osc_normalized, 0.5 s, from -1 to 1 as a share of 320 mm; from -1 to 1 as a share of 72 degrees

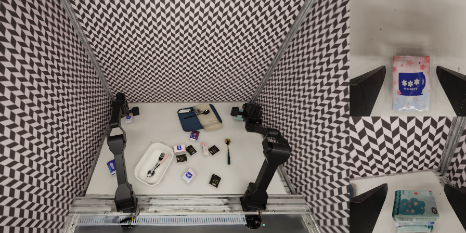R 562 -413 124, 92 -18 -35, -19 -98 -1, 79. L 586 427 35, 42 9 -90, 20 -98 0, 69. Camera -110 67 878, 63 0 -78, -1 -100 -1

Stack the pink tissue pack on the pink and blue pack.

[0.000, 0.000, 0.000, 0.000, 0.000, 0.000, -0.85, 0.001, -0.002, 0.086, 0.004, -0.025, 0.000, -0.51]
